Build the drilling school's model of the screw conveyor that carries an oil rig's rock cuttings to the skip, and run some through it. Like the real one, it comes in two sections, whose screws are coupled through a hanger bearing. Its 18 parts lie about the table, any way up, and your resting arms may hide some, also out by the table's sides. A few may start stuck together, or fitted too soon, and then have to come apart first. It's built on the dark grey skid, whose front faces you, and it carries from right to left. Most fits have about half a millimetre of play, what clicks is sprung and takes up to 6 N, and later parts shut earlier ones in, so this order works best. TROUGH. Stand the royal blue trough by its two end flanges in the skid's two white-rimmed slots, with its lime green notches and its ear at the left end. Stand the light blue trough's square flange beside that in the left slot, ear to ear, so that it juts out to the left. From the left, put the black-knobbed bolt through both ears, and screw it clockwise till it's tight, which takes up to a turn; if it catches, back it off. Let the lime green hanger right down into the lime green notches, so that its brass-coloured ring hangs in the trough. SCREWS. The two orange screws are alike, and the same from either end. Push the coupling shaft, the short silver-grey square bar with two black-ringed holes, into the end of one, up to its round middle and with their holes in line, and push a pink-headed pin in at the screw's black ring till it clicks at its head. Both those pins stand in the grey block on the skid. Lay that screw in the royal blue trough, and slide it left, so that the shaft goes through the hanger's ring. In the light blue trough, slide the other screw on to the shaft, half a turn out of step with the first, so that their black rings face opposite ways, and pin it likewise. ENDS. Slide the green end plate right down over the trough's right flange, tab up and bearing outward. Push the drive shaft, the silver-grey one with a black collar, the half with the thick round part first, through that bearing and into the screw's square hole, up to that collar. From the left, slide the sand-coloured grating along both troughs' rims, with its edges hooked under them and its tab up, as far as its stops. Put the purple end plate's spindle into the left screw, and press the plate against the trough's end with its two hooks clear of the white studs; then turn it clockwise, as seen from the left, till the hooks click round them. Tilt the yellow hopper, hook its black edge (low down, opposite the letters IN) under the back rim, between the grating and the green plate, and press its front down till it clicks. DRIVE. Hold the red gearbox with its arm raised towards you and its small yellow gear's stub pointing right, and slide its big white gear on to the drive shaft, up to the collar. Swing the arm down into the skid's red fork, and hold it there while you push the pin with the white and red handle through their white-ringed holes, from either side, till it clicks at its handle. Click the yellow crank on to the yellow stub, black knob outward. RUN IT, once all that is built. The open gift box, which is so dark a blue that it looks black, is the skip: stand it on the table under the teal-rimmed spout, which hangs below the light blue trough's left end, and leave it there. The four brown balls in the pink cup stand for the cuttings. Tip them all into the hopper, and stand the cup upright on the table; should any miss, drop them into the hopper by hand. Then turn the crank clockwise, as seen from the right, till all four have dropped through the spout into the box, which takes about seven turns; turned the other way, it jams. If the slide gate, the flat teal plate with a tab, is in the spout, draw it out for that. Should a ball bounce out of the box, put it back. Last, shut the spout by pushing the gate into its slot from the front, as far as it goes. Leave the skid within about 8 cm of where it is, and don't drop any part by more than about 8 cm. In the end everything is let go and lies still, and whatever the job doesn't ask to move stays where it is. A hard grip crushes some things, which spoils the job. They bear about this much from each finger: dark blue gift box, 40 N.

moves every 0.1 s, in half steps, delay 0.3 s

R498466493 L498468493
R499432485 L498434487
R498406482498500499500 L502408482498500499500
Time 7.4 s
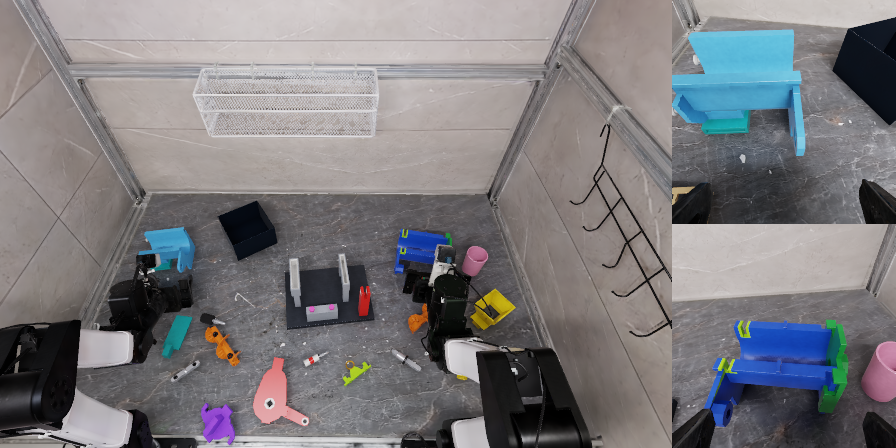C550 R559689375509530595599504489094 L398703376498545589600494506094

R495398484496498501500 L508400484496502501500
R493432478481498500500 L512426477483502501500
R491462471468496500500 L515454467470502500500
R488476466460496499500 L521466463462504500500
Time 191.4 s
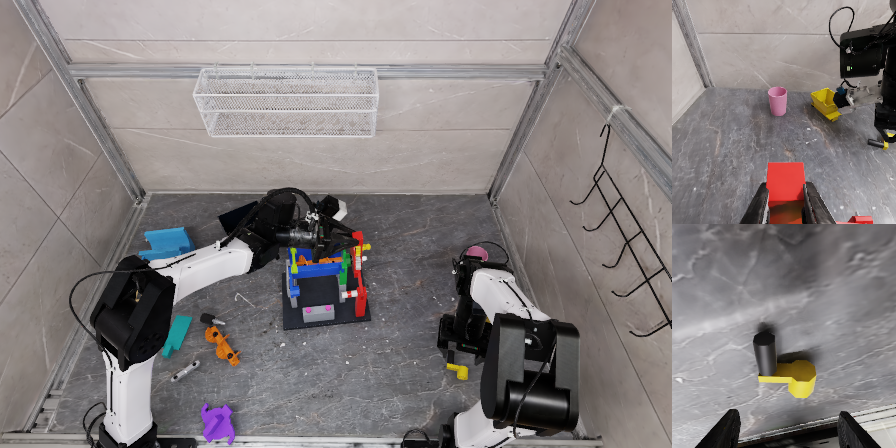C550 R569708325504597476595489471062 L514666377596524510511500401022

R505524498
R505524498
R506524496
R505528491
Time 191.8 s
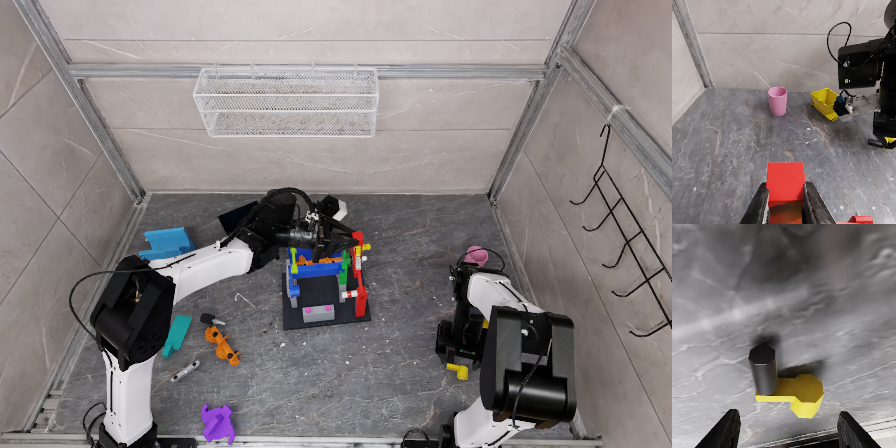C550 R569712324504597474595489471062 L514666377596524510511500401022

R505526491
R504520495
R503514497
R503512497
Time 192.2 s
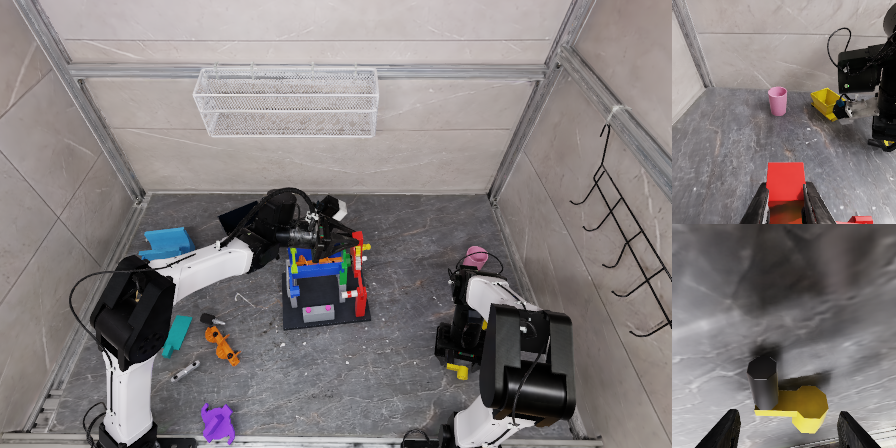C550 R569715324504597475595489472062 L514666377596524510511500401022

R504510495
R504510493
R503510492
R502508494
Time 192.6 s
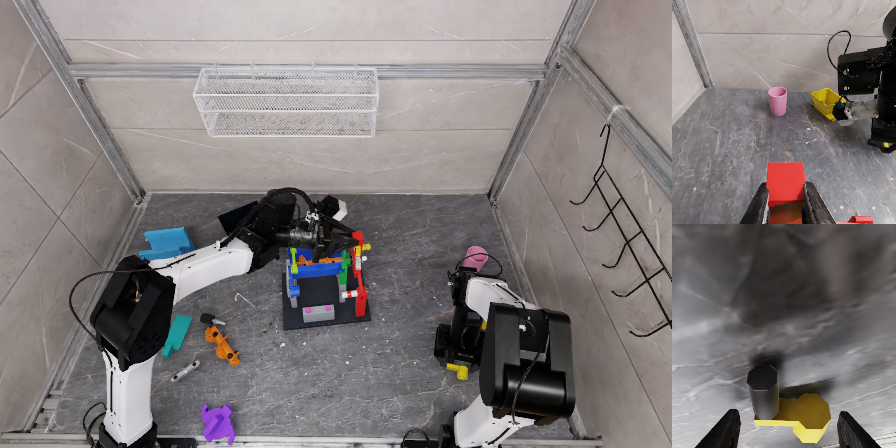C550 R569716324504597475595489472062 L514666377596524510511500401022

R503504497
hold
hold
hold
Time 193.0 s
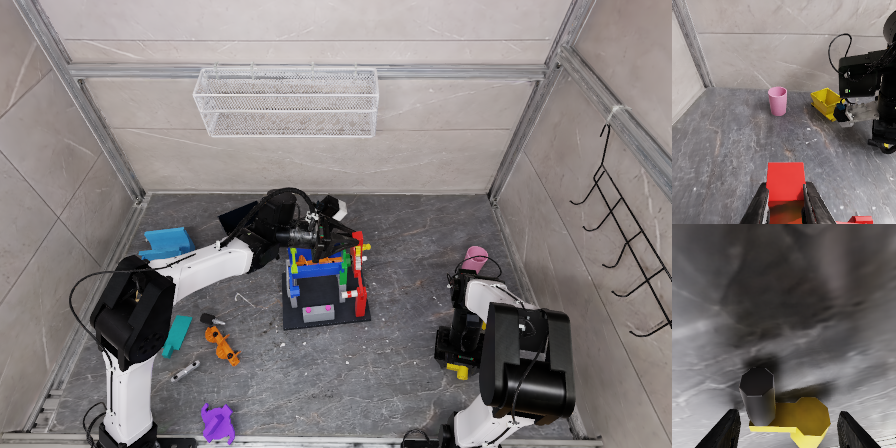C550 R569717323505597475595488473062 L514666377596524510511500401022

hold
R500498500500502500460
R500498500498502499460
R498498499500502500460
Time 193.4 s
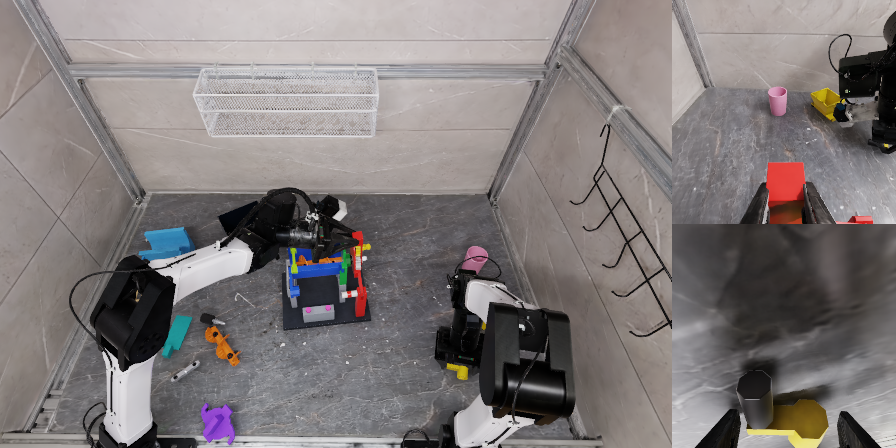C550 R570717323506597475595487473062 L514666377596524510511500401022

R498498499500502500460
R500498500500502500460
hold
hold
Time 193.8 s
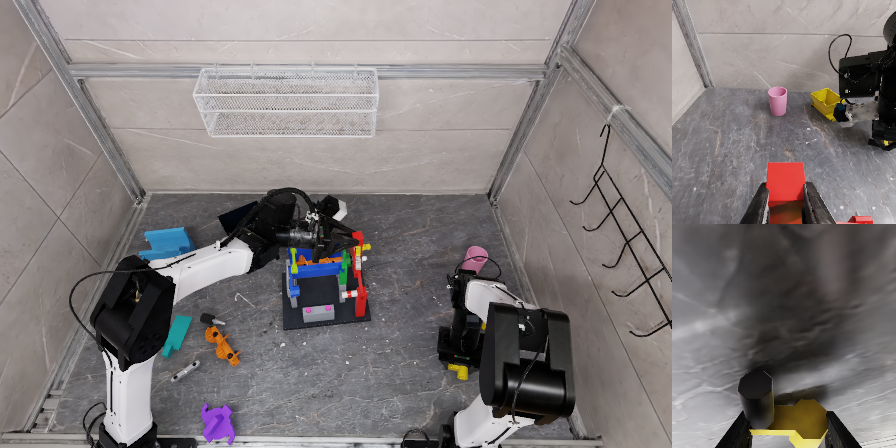C550 R570717323506597475595487473045 L514666377596524510511500401022

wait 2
R497468503
R496438505501502503490
R484426522513508511490
R473426537527516520490
R460442541532520530490
R455454546535524535490
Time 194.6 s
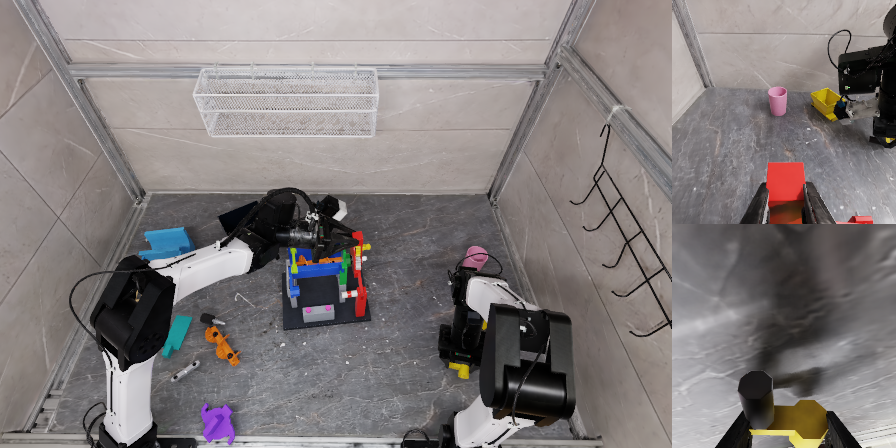C550 R570713324506597475595487472045 L514666377596524510511500401022

R452460553536526536490
R451458562541526535490
R453456570547526535490
R455454577549526536490
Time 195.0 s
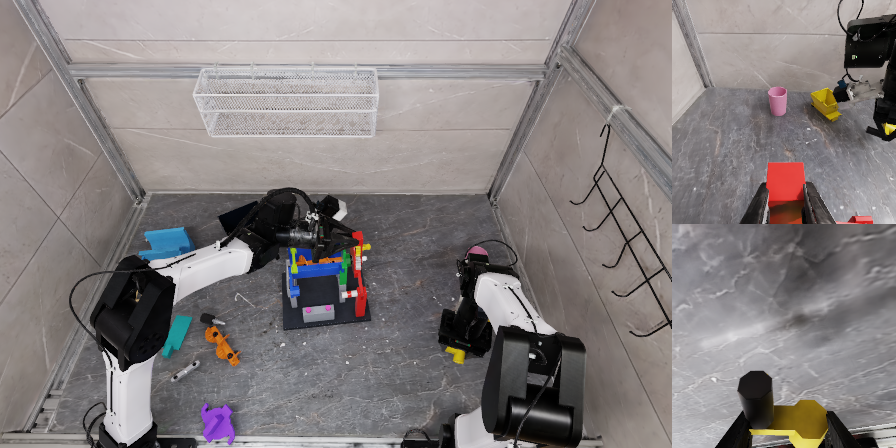C550 R565705329494599488593502463045 L514666377596524510511500401022

R455454577551526536490
R453456575548526538490
R454458573548526538490
R455454577550526538490
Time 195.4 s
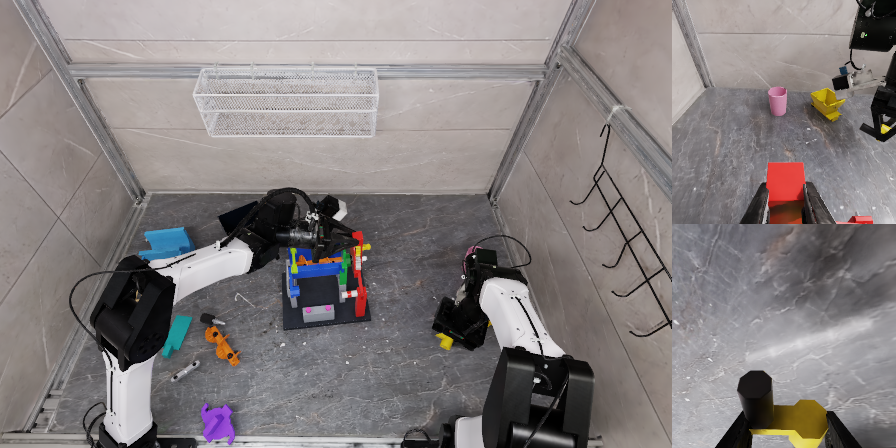C550 R559700336478597508586523454045 L514666377596524510511500401022

R456450580551524536490
R455446582553524537490
R454442584555524538490
R452438585555522538490
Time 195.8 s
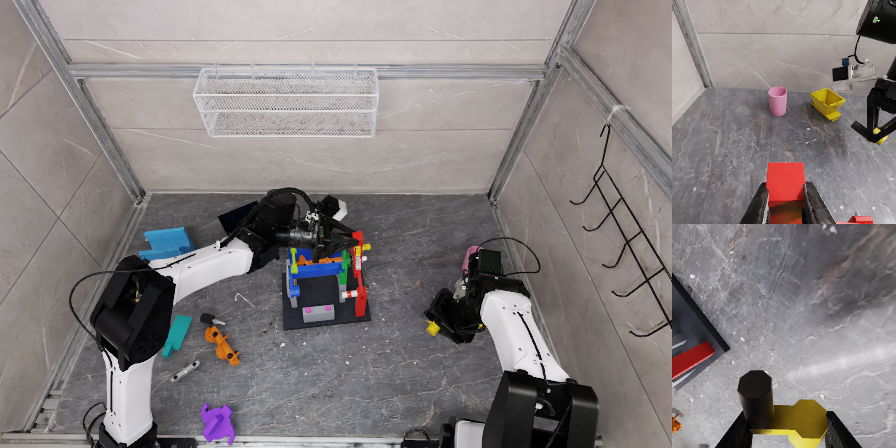C550 R553696343466590528573544448045 L514666377596524510511500401022

R454432586557522536490
R455426588560522535490
R458422587560522535490
R458416587560522535490
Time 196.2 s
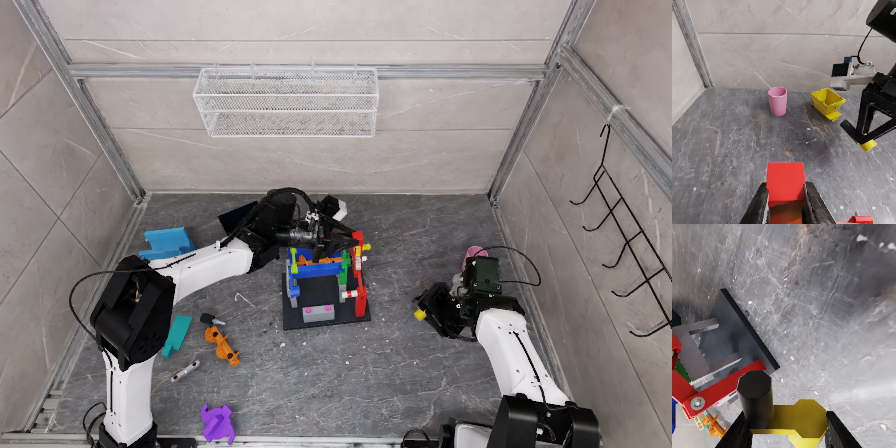C550 R548693350459577548557563448045 L514666377596524510511500401022

R462412586560524533490
R465408583561524531490
R470408581561526531490
R475408578561526531490
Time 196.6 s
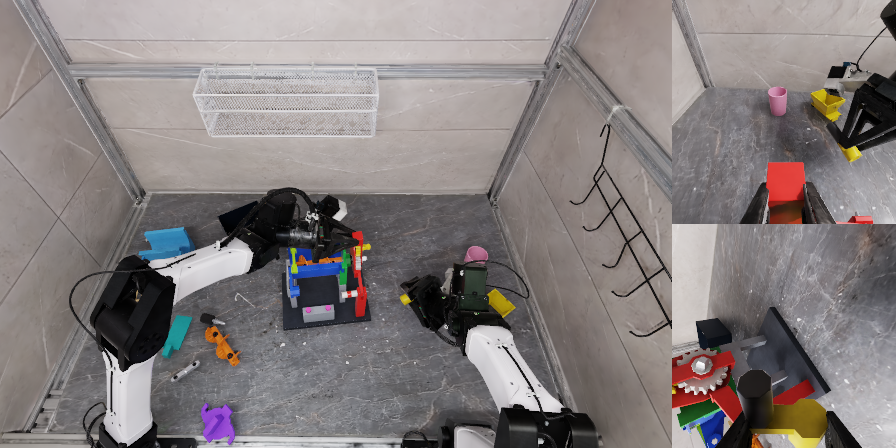C550 R541690358455561565541579454045 L514666377596524510511500401022

R477408574561528531490
R479404569559526531490
R488406555553522524490
R492406548552520522490
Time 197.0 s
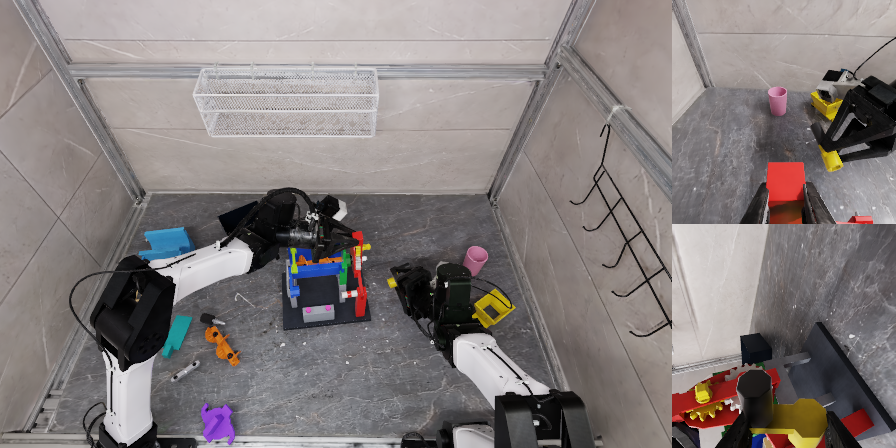C550 R535686367456543579525590465045 L514666377596524510511500401022

R495412540549518519490
R491424533543514517490
R495432521535512514490
R498434518534510512490
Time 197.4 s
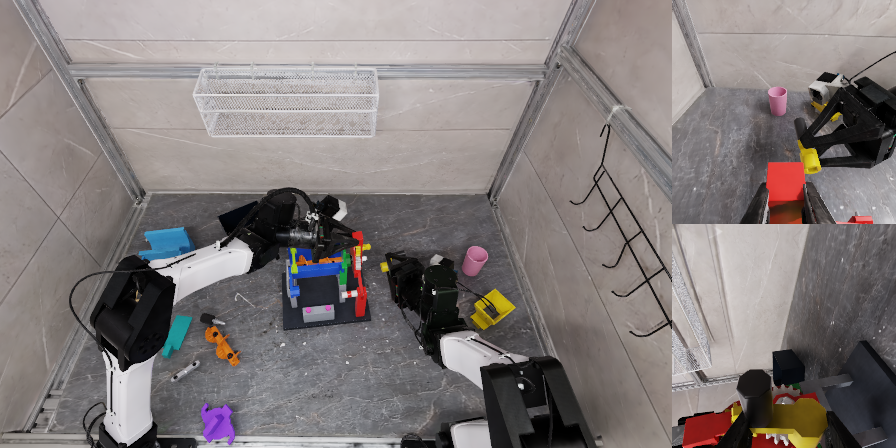C550 R532681374461526588512596477045 L514666377596524510511500401022

R496438518534510512490
R495446515530508510490
R493446514530508510490
R493440514532508511490
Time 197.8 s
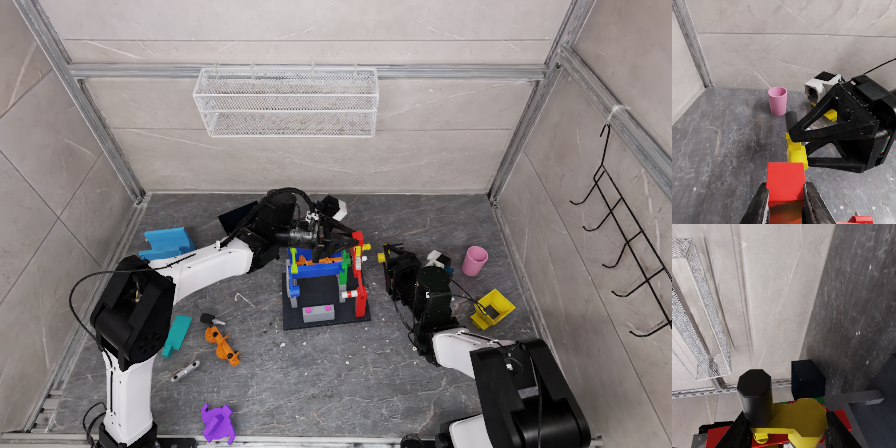C550 R530678377465517592506599484045 L514666377596524510511500401022

R495442513530506510490
R497444508526504509490
R500442506525504507490
R499446504524502504490
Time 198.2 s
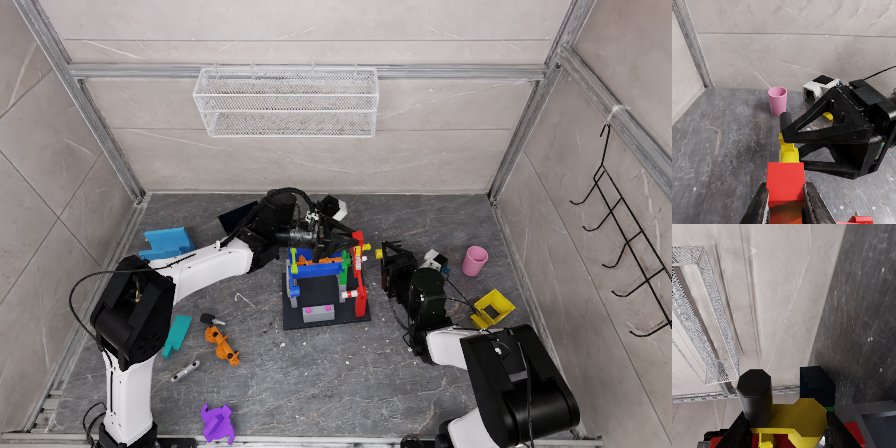C550 R529678379468512594503599488045 L514666377596524510511500401022

R497450503522500503490
R497450503522500503490
R497456501518500502490
R497464501516500501490
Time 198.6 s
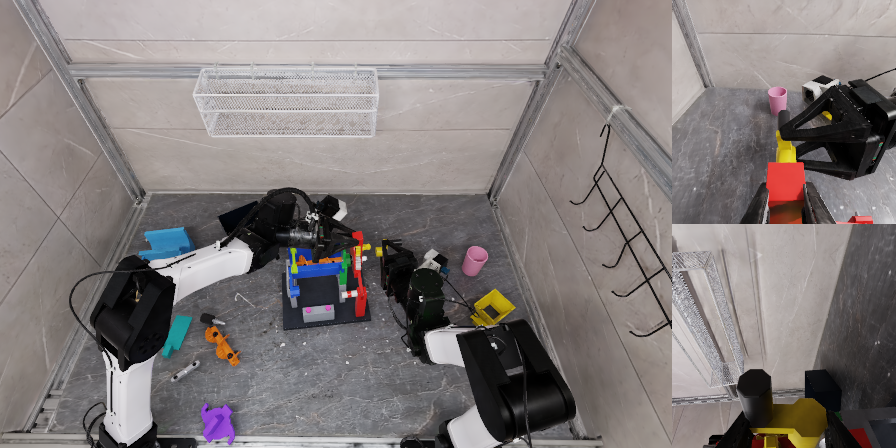C550 R529676380469509595501600491045 L514666377596524510511500401022

R499472502512500502490
R499480502508500501490
R499490502
hold
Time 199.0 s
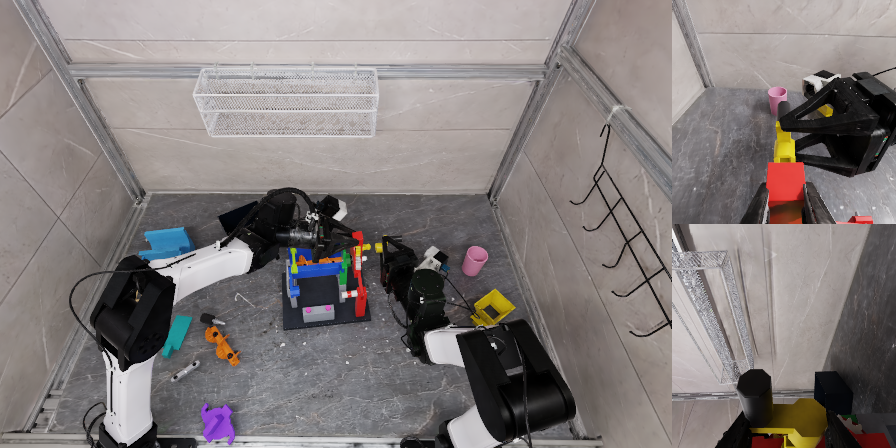C550 R529673380469504595500600496045 L514666377596524510511500401022

hold
hold
hold
hold
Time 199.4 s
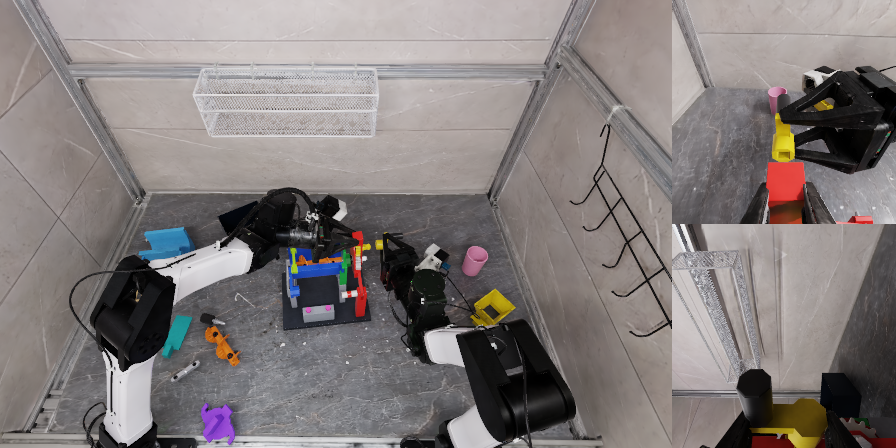C550 R529671380469500595499600500045 L514666377596524510511500401022

hold
R494502498503498499490
R489500496505496498490
R489500496505496498490
R487504495504494499490
R487510494503494499490
R487512494
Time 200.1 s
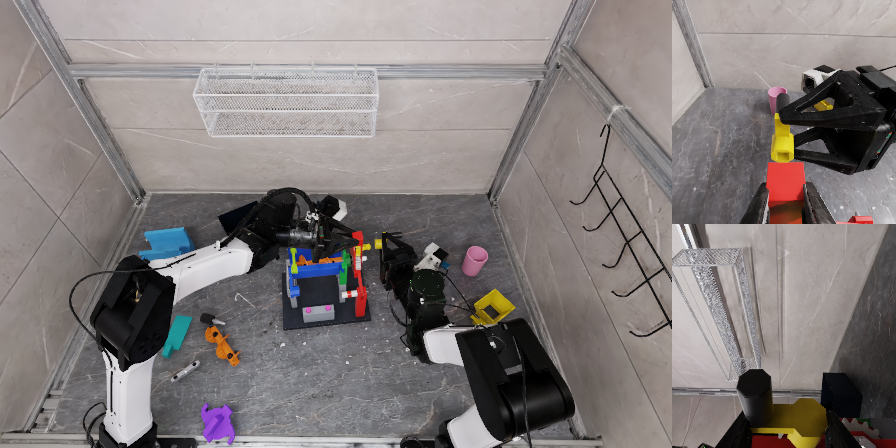C550 R528670380468499595500600501045 L514666377596524510511500401022

R491510495
R496510494
R498510495
R498512495
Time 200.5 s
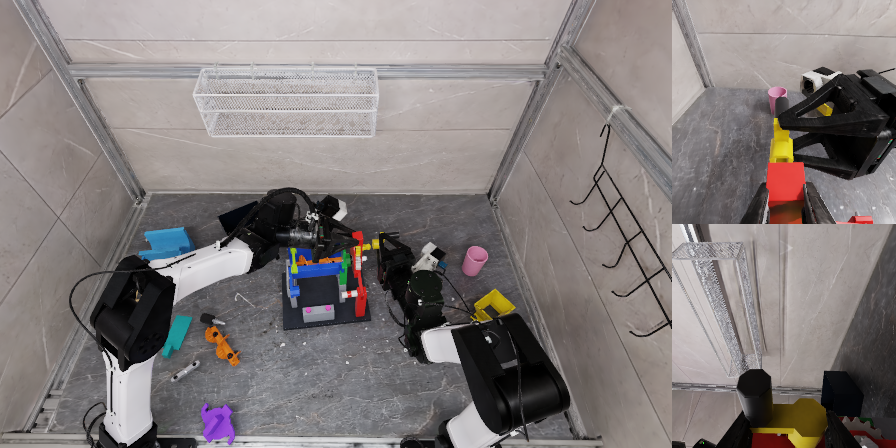C550 R527670380467497594500600503045 L514666377596524510511500401022

R498512495
R498512495
R498510493
R499508496
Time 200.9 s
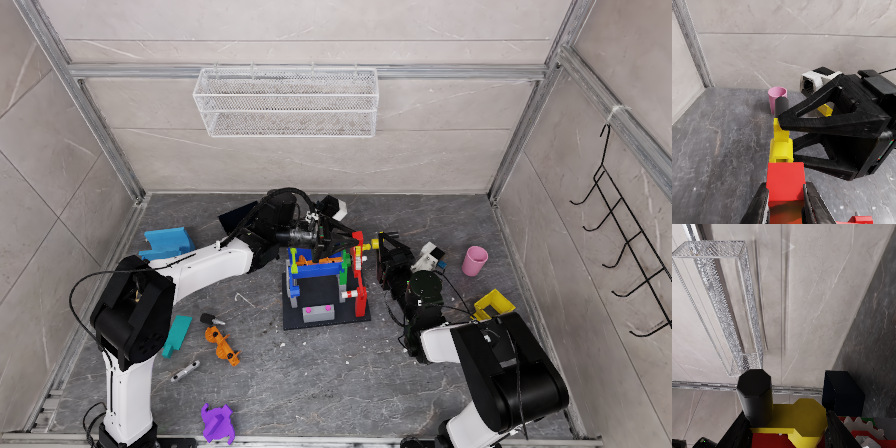C550 R527670380467496594500600504045 L514666377596524510511500401022

R499504497
hold
hold
hold
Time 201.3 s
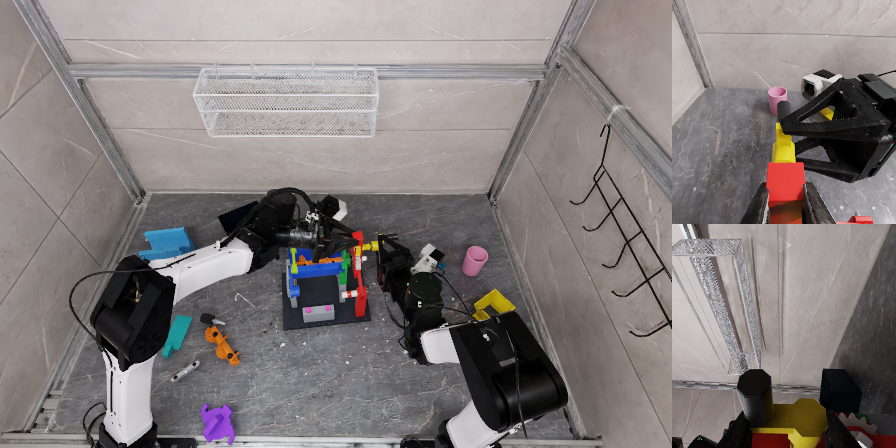C550 R526671380466497594500600503045 L514666377596524510511500401022

R498502499
R496502499
R494500500500502500490
R494500500
R491500501
R489500501
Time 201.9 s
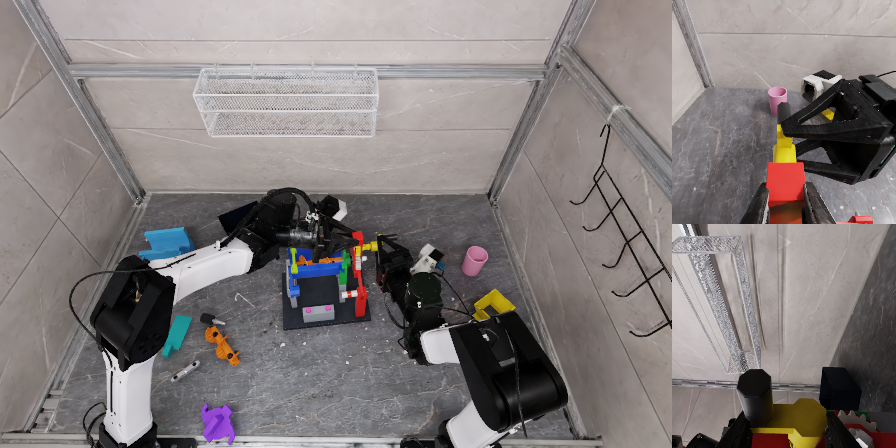C550 R526671379466498594500600503045 L514666377596524510511500401022

R487502502
R483502501
R483502501
R490502503
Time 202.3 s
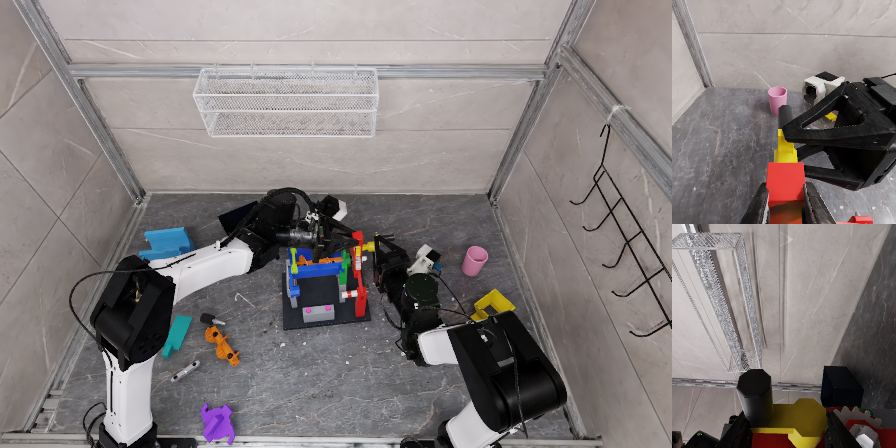C550 R524671379466497594500600503045 L514666377596524510511500401022

R490502503
R490500503
R490500503
R490500503
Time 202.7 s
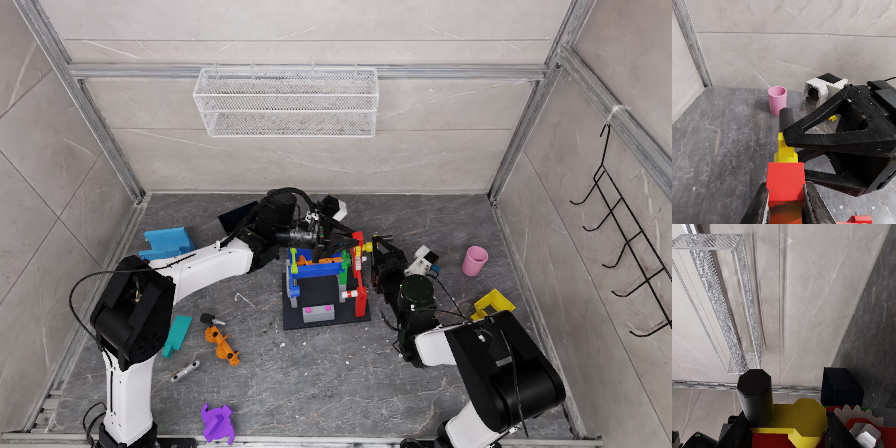C550 R523671379468497595501600504045 L514666377596524510511500401022

R490502503
R491502501
R493500502
hold
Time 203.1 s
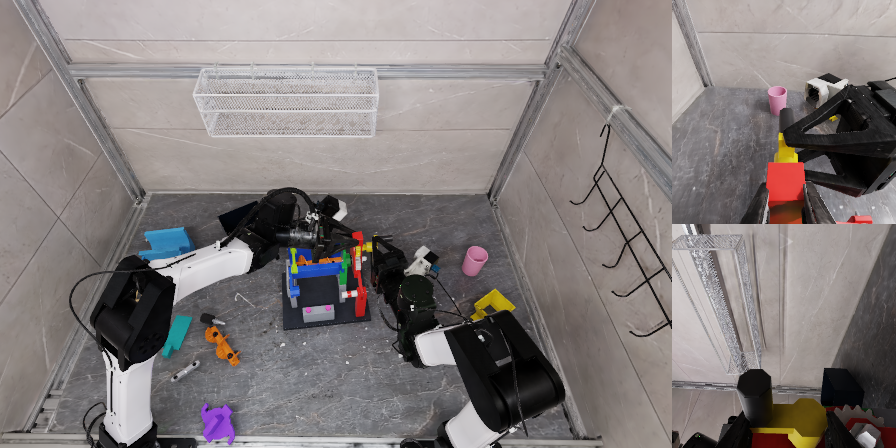C550 R523671379468497595501600504045 L514666377596524510511500401022

hold
R504502501
R506500502
R506502502
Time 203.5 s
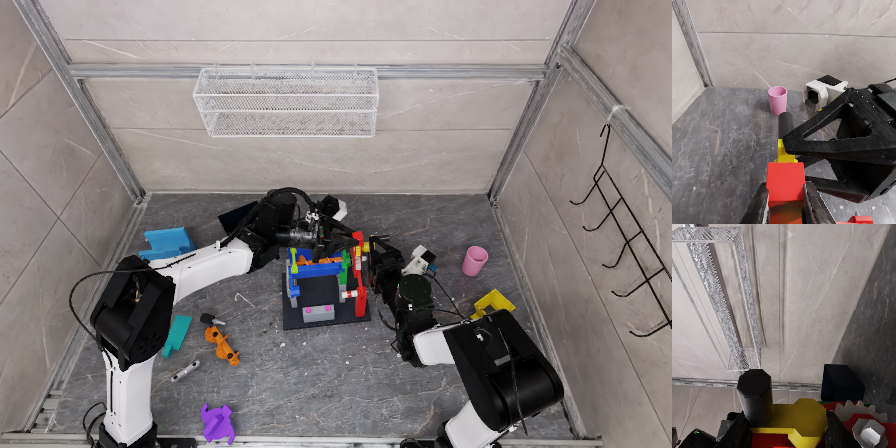C550 R521671379466497594501600503045 L514666377596524511511500401022

R506502502
R506502502
R504502501
hold
R496500499500496500490 L503498499
R489500496 L505496498
R483500494500492500490 L505494498503502499490
R481500494500490500490 L508492496
R479500493500488500490 L508492494503502497490
R474500489500486500490 L511490493505504498490
R472500488500484500490 L511488493505504498490
R468500487500482500490 L511488491506504496490
R468500487500482500490 L511488491506504496490
R468500487500482500490 L511488491505504498490
R477500492500486500490 L508490496505502498490
R487500495500490500490 L504490501
R487500495500490500490 L502492501
R492500497500494500490 L501494503503500499490
R498500499500498500490 L499494504
L499494504
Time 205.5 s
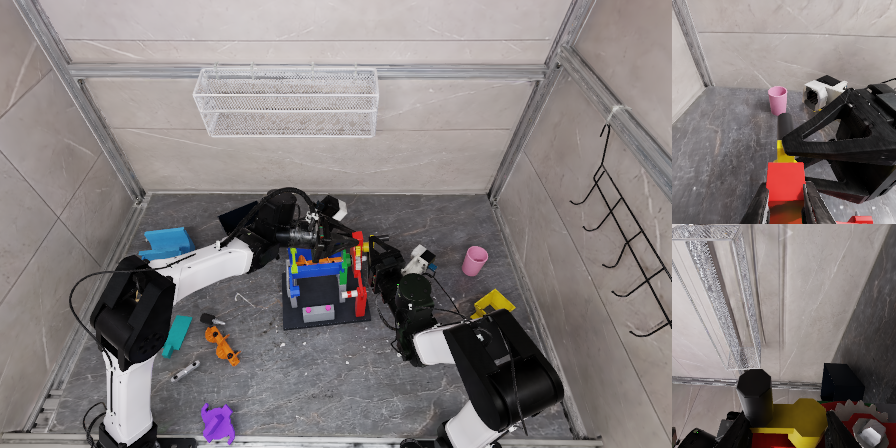C550 R521671379466497594501600503045 L514666377596524511511500401022

R504500501500500500490 L496496505
R509500503500504500490 L496498507500498500490
R509500503 L496498507
R511502504 L496500505
R515502505500506500490 L494500506
R513500505500506500490 L494500506
R511500504500506500490 L496500505
R511500504 L496500505
R511502504500506500490 L496500505
R511502504500506500490 L496500505
R511500504500506500490 L496500505
R511502504 L497500503
R511500504 L497500503
R509500503 L497500503
R509500503 L497500503
R509502503 L497500503
R508502503 L497500503
R508502503 L497500503
R508502503
R508500503
R508502503
R508502503
R508502503
R506502502
R506502502
R506502502
R506502502
R500500500 L497500501500500500516
R496500499500500500490 L497502501500500500516
R496500499500500500516 L499500502500500500515
R487496495502494501516 L507506492
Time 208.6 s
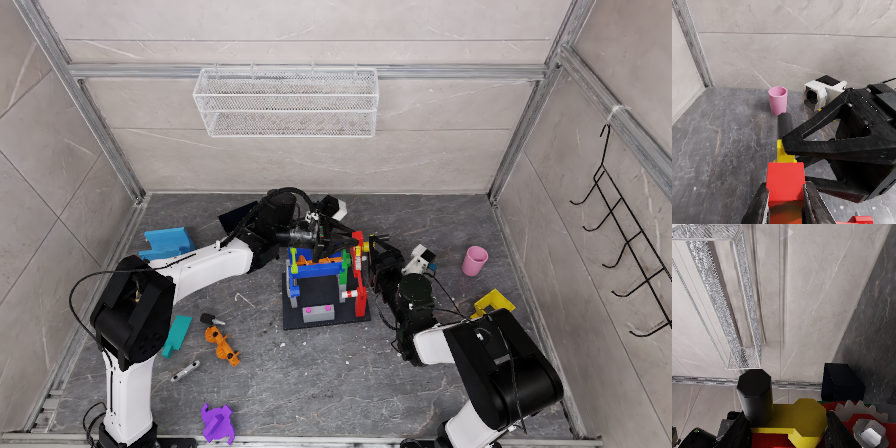C550 R521671379465497594500600504045 L514666377596524511511500401022

R487496495502494501515 L515508480497504503500
R475492492502488501500 L512510483
R467488486504484501500 L512510483
R465488486504482501500 L508510488
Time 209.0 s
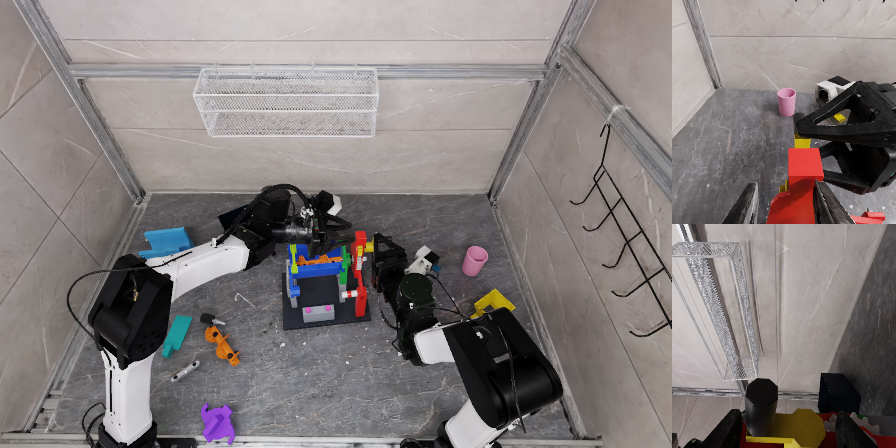C550 R525672380472498596501600502060 L511665380596523513513501401037

R467486486504482501500 L486498491
R472486488504486501500 L466484495
R489488471504490501500 L451472494
R505490453504494501500 L440456490
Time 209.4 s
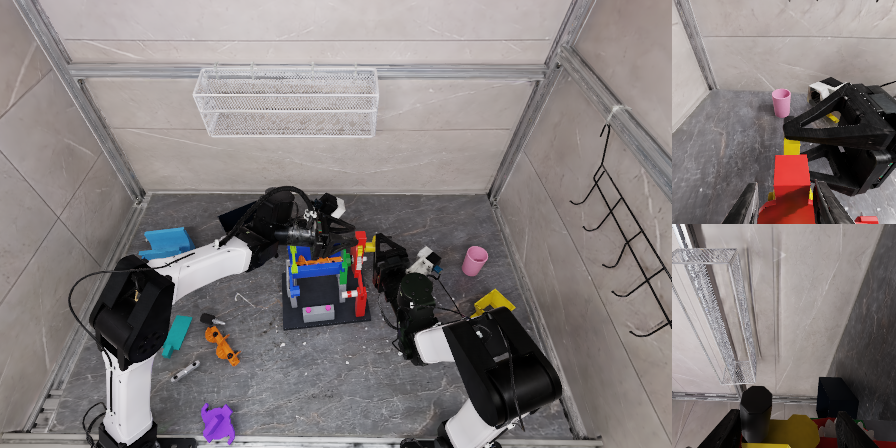C550 R525673380472499596501600501060 L513665378597523511512501401037

R519494443 L418464497500498506540
R523498446 L408482502500498513540
R520500454 L401508506499500521539
R521500465505498491500 L399524506496500524518
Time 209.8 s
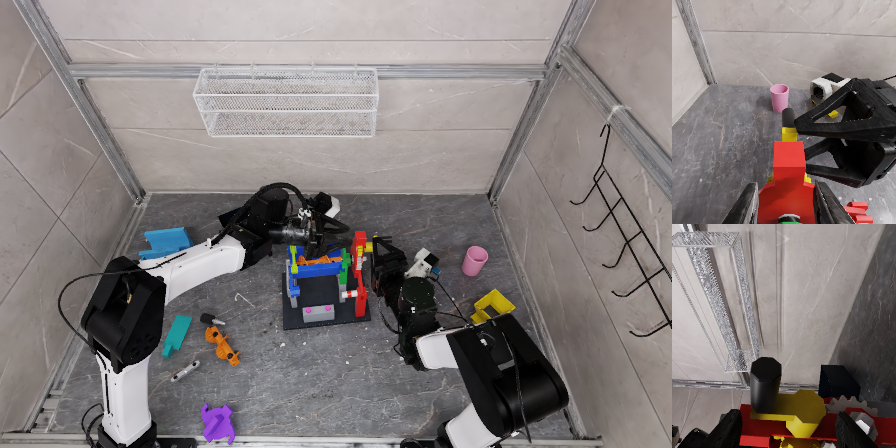C550 R524672376467498594501600502060 L509663378596525511512500401046

R521500475509494480500 L399526504497502527510
R522498484513492473500 L404512501499502523500
R522500484515490469500 L405500499501502522500
R517500481515488467500 L404500497501504522500
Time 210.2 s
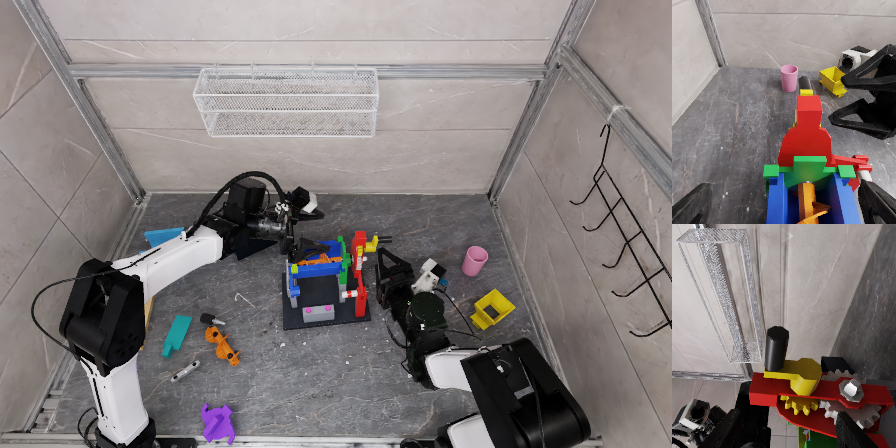C550 R525671369466497594501600504060 L497664381594533513514501401093

R515496480515488467500 L406502497501504522500
R513494479518486466500 L404504497501504522500
R513498479516486465500 L404512497499502523500
R513506479512486466500 L402522496496502524500
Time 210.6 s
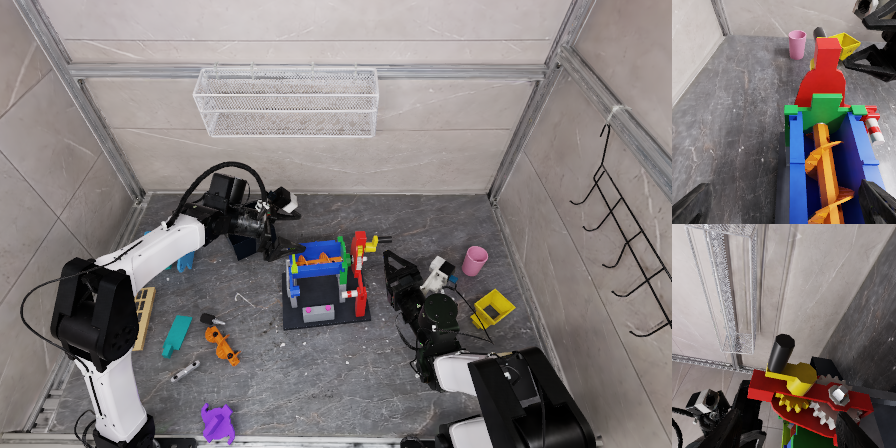C550 R530671367461496592516598511060 L481669384588545514515502401093

R508508484509490474500 L426524494495502520500
R506510483508488475500 L425530498493500521500
R510514482507488473500 L422542499490500524500
R517512482508490469500 L407544506489498526500
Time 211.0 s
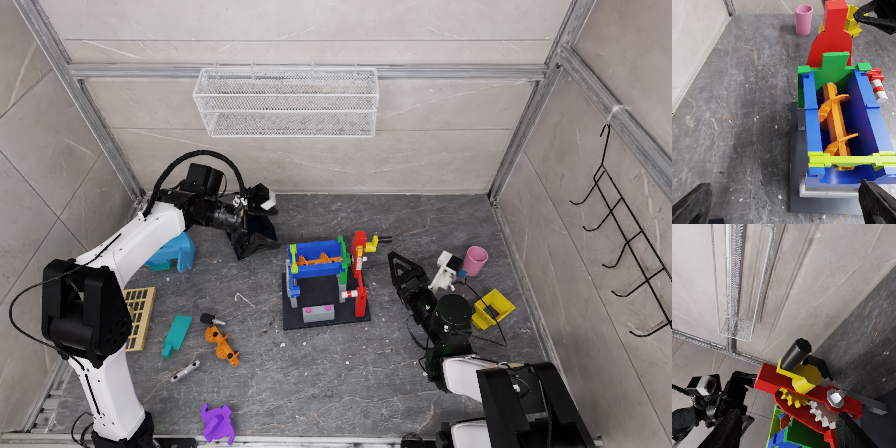C550 R532669366456494590528594520060 L469668386584552515514506401093

R512510483507492475500 L421538503490498522500
R508510484507490475500 L420538498490498522500
R510514484507490473500 L421538496490500524500
R516510484508490471500 L409540501489500526500
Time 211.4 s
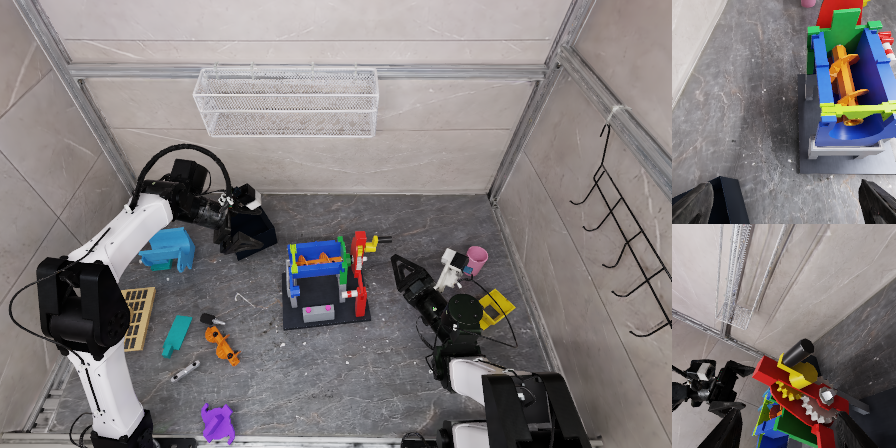C550 R535668364451494587540587528060 L456671388578561516514509401093

R511508487508490477500 L422536499489498520500
R509504486508490475500 L419538496487498521500
R511504487509488474500 L420538494487500521500
R515500486512488470500 L410538499488500523500
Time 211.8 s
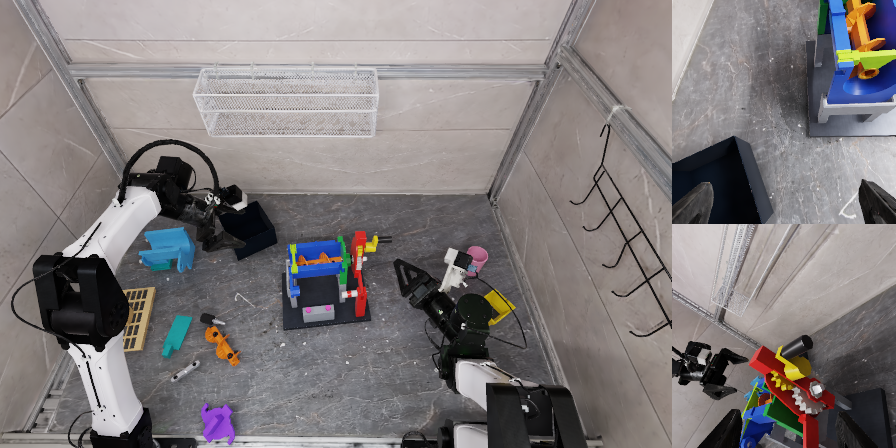C550 R536668362447497585548581533060 L447673391572567517513511401093

R511496491510490478500 L424534495489498520500
R509496492510490476500 L421534490487498521500
R510498491511490474500 L420534492487498521500
R517496489514490471500 L410536497488498523500
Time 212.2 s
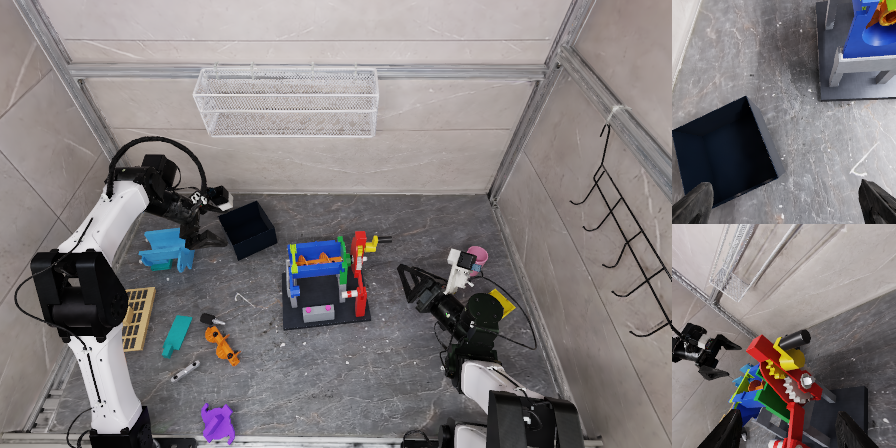C550 R539669360442500582557572540060 L433677394564575518513513402093

R513496492510492478500 L422534492487498519500
R511498491510490478500 L421536490485498518500
R512498489508488475500 L421536490485498520500
R519498487512488472500 L409536494486498523500
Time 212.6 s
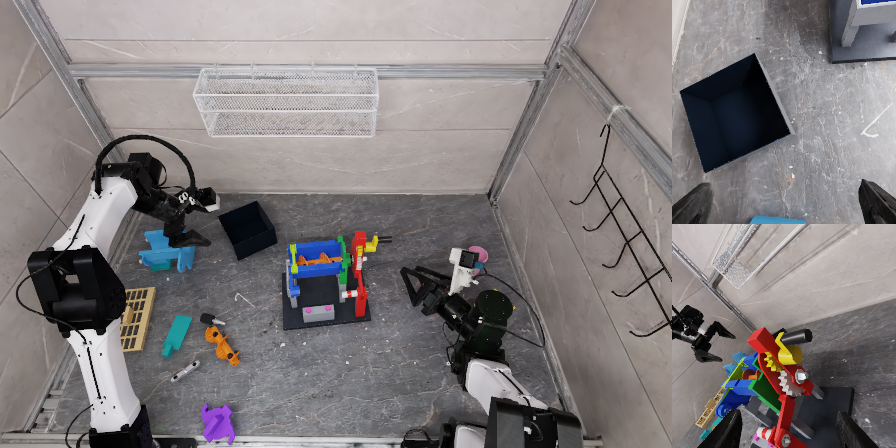C550 R540668359439502579562563547060 L424679396557580519513515402093

R512498489510490478500 L426532487485498518500
R511502487508490475500 L422534486485498518500
R513502486510488472500 L420536485485498518500
R519498487512490472500 L421534490485498518500
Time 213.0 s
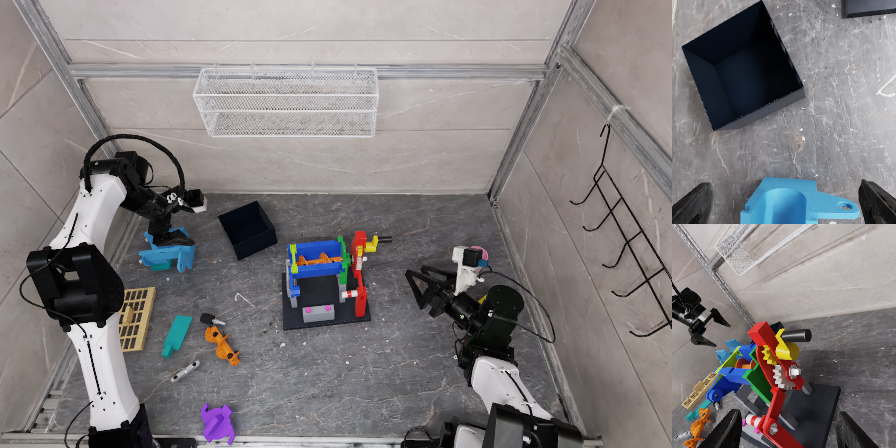C550 R543667357436505576568550554060 L410683399547586520512516402093

R517500487512488472500 L417536489485496518500
R511508485507488475500 L425534485483496518500
R510506484505490479500 L437532481485498514500
R509504486504492482500 L446530479483498511500
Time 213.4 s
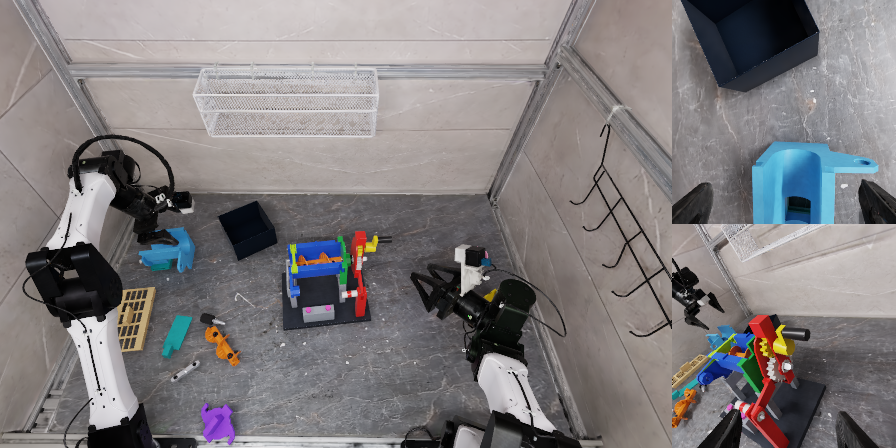C550 R545666356434508574571538559060 L401685401539590521511518402093

R506506487502492488500 L459526478485498507500
R511504487504492482500 L472522476484498503500
R513502486507490479500 L486520474485498501500
R513502487506492483500 L491518476485496499500
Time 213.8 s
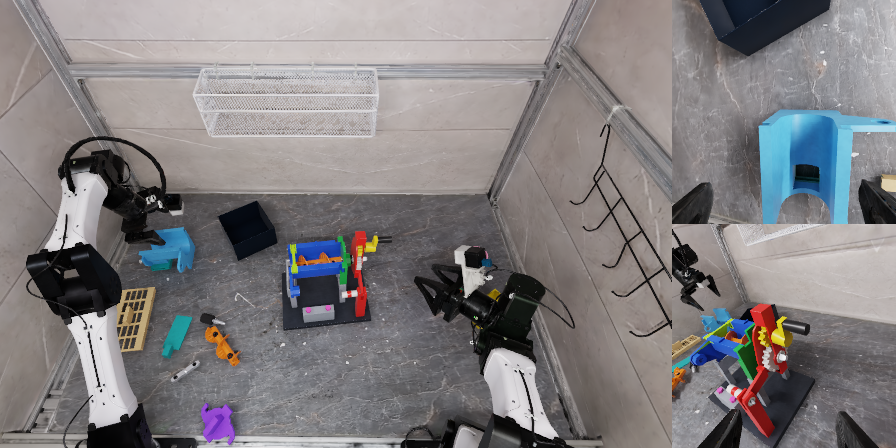C550 R547666355431513571572525565060 L390688403531593521510519402093

R510506484504490482500 L491518476485496499500
R508510482502490482500 L493518477486496497500
R509508486500490487500 L493518477486496497500
R507508486499492489500 L494518479488496498500
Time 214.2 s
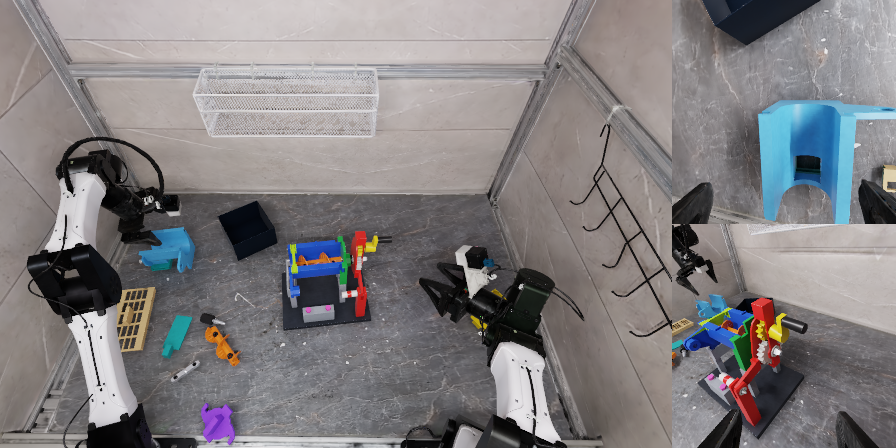C550 R550665354431517570572513568060 L389688403529594520510518402093

R503512484498492493500 L493516483490496499500
R503510484498492493500 L498514489492498497500
R505506487500494494500 L499506496
R501504490
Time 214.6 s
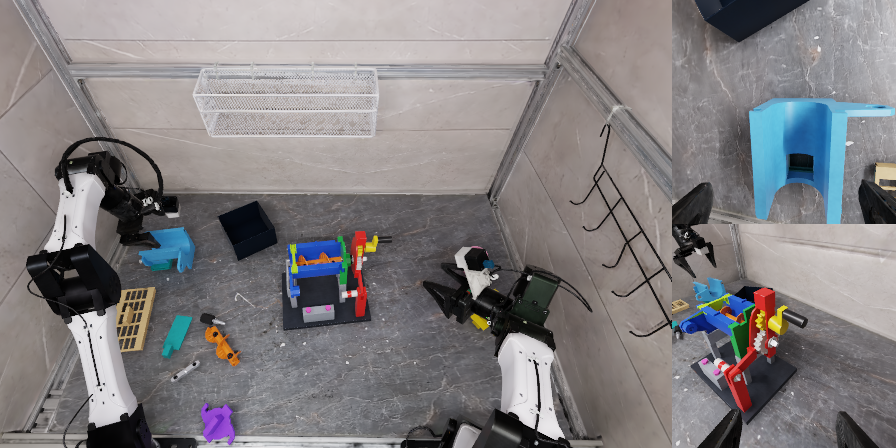C550 R551665353430521568571504571060 L388689401529594518510516402093

R499504489497496503500
R498502493494498506500 L501494503
R500500494494498506500 L501492504
R501498496494498506500 L501492504
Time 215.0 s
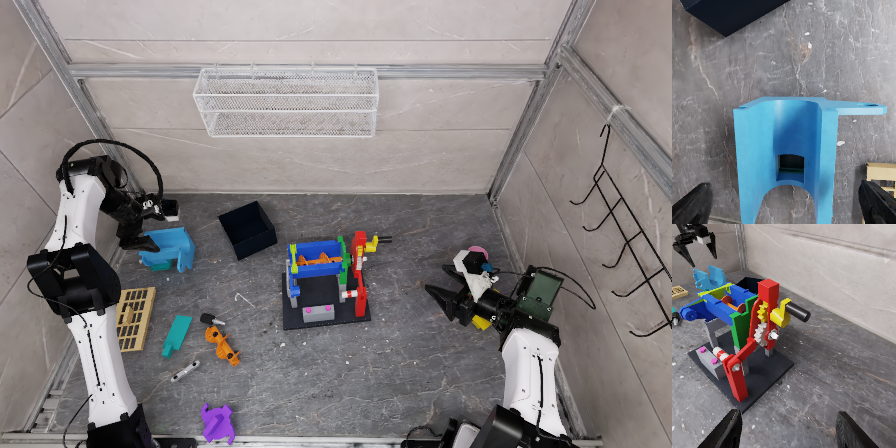C550 R552666352430524567569497573060 L388691400529595514511511401093

R501498496496500507500 L501492504
R499500496496500505500 L501494503
R497502497
R497502497
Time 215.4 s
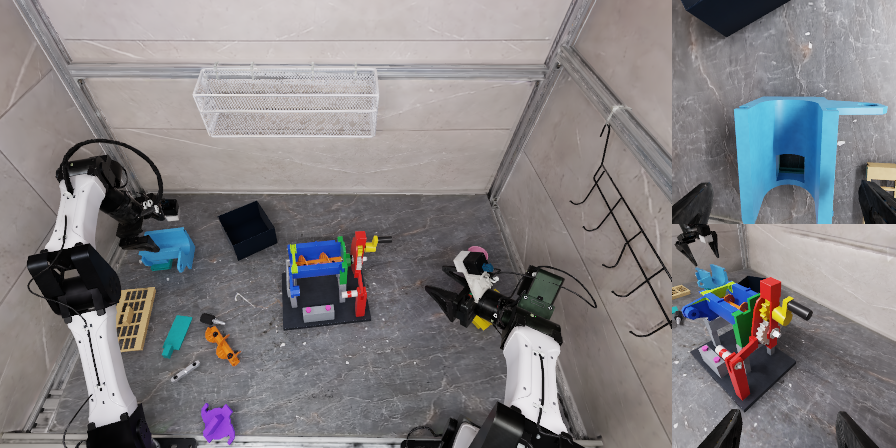C550 R552666351429524566568498573060 L387691400529595514511511401093

hold
hold
L510516501
L516530503
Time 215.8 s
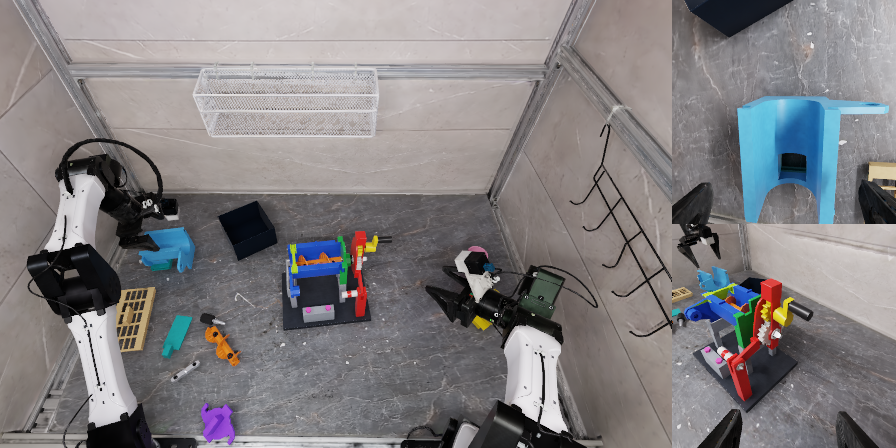C550 R552666351429524566568500573060 L387690400529594515511512401093

L515530505
L512510515509502503500
L514492522516502503500
L515494518513502505500
